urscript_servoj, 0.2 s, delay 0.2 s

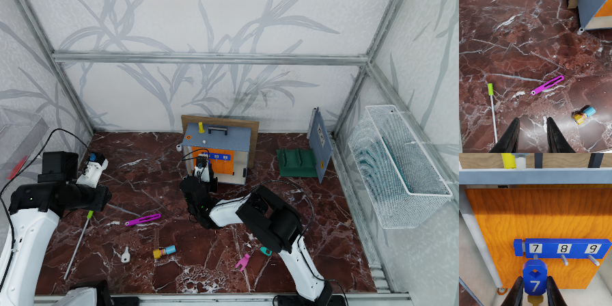R joints 52 125 71 40 57 12, 434 20 144, 98 -12 -13, -12 -99 0, 21. L joints 6 59 65 -64 9 14, 254 305 238, 53 -9 -84, -19 -98 -1, 29. Camera -151 -43 902, 65 -2 -76, -1 -100 2
servoj([0.9076, 2.1897, 1.2361, 0.6960, 1.0016, 0.2019]) # right
rq_move(197) # right
servoj([0.1111, 1.0384, 1.1332, -1.1102, 0.1594, 0.2487]) # left
rq_move(175) # left

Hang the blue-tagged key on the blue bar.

servoj([0.9003, 2.2014, 1.2378, 0.7265, 0.9944, 0.1959]) # right
rq_move(255) # right
rq_move(176) # left
